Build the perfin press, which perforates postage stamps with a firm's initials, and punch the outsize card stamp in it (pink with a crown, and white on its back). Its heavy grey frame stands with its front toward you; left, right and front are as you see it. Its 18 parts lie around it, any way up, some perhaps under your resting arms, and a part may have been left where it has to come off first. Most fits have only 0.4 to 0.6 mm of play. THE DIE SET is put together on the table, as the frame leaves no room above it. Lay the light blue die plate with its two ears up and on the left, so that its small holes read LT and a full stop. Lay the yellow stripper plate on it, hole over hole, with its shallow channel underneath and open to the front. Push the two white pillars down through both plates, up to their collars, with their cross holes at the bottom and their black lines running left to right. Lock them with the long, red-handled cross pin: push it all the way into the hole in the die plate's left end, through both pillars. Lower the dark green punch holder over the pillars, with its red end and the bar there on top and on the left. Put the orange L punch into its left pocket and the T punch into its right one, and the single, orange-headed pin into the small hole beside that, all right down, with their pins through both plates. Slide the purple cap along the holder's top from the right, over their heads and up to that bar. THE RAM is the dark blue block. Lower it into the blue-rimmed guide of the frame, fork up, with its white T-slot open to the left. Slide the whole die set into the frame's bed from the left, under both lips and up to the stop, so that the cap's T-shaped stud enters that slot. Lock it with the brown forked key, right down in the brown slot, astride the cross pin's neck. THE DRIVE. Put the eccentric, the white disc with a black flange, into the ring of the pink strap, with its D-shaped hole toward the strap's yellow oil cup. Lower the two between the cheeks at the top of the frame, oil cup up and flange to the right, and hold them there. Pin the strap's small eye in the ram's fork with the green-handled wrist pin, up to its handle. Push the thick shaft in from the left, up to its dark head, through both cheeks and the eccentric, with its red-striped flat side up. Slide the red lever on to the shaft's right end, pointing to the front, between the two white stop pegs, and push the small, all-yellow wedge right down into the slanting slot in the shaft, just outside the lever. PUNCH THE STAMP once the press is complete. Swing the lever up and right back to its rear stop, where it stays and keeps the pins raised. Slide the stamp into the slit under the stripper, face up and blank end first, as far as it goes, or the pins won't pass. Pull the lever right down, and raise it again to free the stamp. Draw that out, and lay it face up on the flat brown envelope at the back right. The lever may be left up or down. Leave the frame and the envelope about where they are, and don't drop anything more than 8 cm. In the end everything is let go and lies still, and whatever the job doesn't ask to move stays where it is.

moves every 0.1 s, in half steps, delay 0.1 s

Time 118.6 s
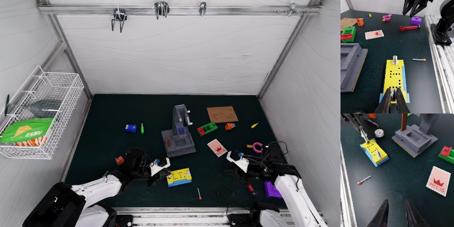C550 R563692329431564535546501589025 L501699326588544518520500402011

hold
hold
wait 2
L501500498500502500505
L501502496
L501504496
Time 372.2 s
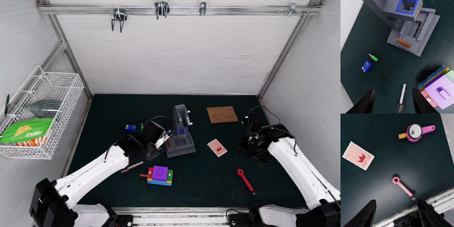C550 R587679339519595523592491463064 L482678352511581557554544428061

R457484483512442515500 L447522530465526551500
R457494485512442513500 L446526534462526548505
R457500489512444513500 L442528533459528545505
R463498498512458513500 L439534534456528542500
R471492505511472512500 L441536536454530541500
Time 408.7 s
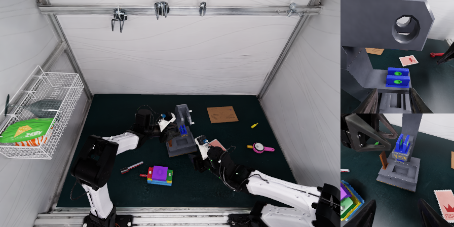C550 R530688347455553572585501552065 L509683375592529526527499404051

L434502471507512498500
L435514475505508498500
L450518474505508498500
L456522474505508498500
L465514479508508496500
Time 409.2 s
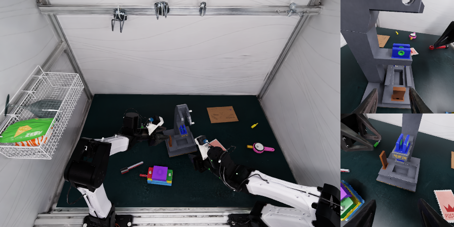C550 R530688347455553572585501552065 L497689372592530526528498404051

L473506486508508494500
L486508487508508494500
L493512485506508496500
L497516484504508495500
L496516486501508496500
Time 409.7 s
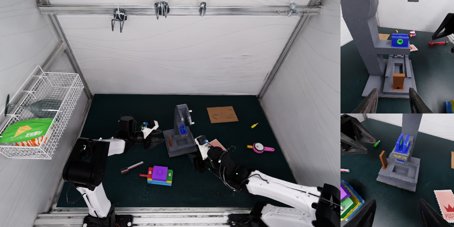C550 R530688347455553572585501552065 L492693370593528526527501404051

L498514489501506496500
L497514490503506497500
L498516489503506497500
L497512490501506496500
L499504491501506496500
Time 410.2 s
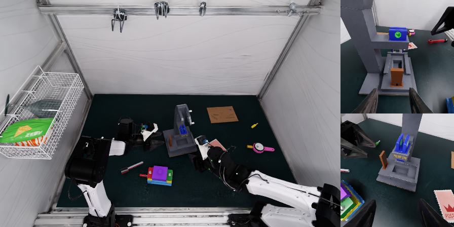C550 R530688347455553572585501552065 L492696369593527525526501403051

L498498493501506496500
L498498493501504496500
L498500493
L501500492
L500500494
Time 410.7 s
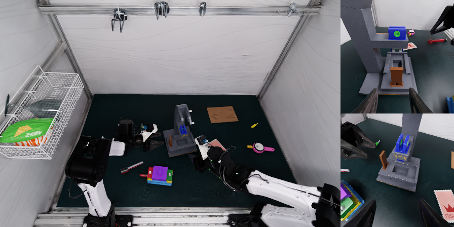C550 R530688347455553572585501552065 L492696369593526525525503403051

L499500496
hold
hold
hold
hold
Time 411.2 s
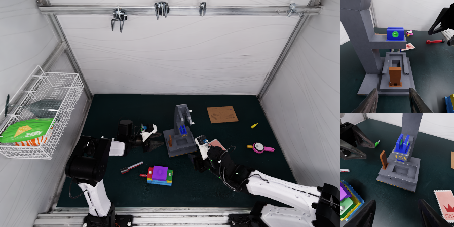C550 R530688347455553572585501552065 L492696368594525524524502403051

hold
L518504504
L530506506
L537506509499500502500
L538502513
L531496519
L525492526504496499500
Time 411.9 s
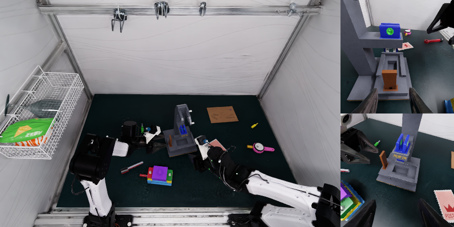C550 R530688347455553572585501552065 L497699367594526521522499402051

L523490525504496499500
L521490524506496500500
L524490521506496500500
L524490521506496500500
L518490521504496499500
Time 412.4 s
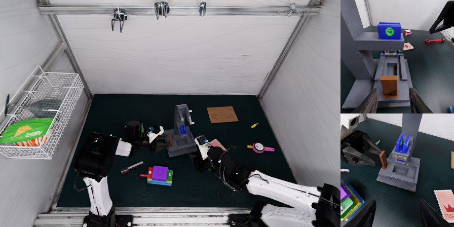C550 R530688347455553572585501552065 L500700368594526520521500402051

L512488521504494499500
L508486520504494499500
L506486519504496499500
L507488517504496501500
L507488517504496501500
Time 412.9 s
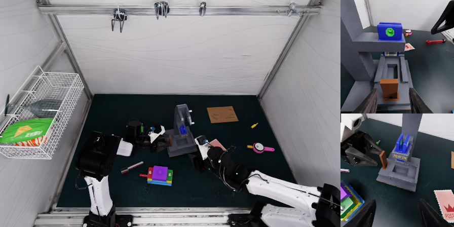C550 R530688347455553572585501552065 L501699369594525521522500402051

L506490513
L504494506
hold
hold
hold
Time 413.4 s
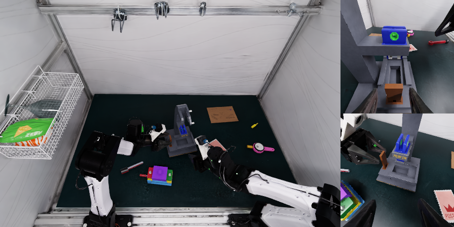C550 R530688347455553572585501552065 L501699371594526523523501403051

hold
hold
hold
hold
L500496500
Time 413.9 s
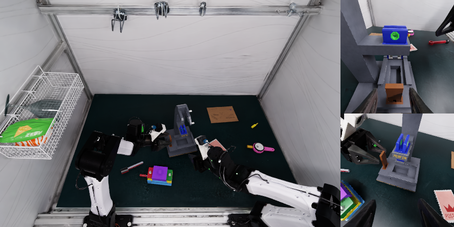C550 R530688347455553572585501552065 L501699371594526523523501403051

L500492500503502499500
L500490500505502498500
L501490498
L501492498
L501492498
L501492498
L501492498
L501492498
L501494498
L501496496
L499498496
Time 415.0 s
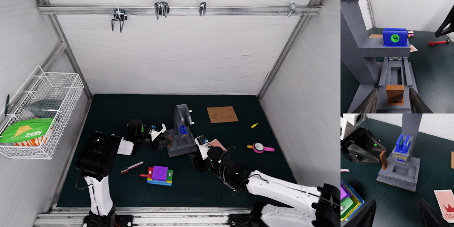C550 R530688347455553572585501552065 L502698371594525523523503403051

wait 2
L499504497
L499504497
L499504497
L499504497
L498504499
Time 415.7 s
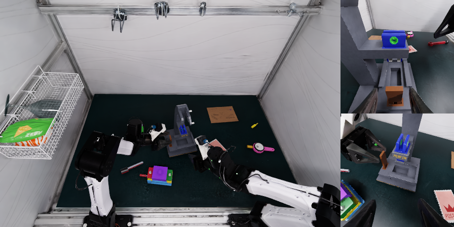C550 R530688347455553572585501552065 L502697371594524523523503403051

hold
hold
L500502500499500502495
L500502500499500502495
L500502500499500502495
L500500500500498500495
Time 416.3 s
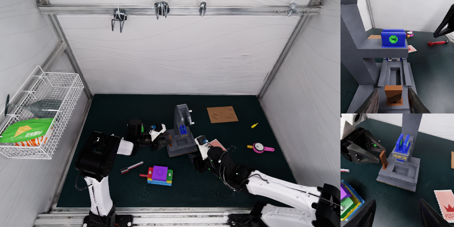C550 R530688347455553572585501552065 L502698370594525522522502403046

L499500502500498500495
L499498502500498500495
L499498502502498501495
L499500502500498500495
L499500502500500500495
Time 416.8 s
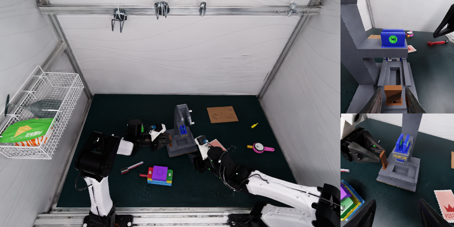C550 R530688347455553572585501552065 L502697370594525522523502403037

L499502502500500500495
L499502502500500500495
L499502502500500500495
L499502502500500500495
L501502503500500500495
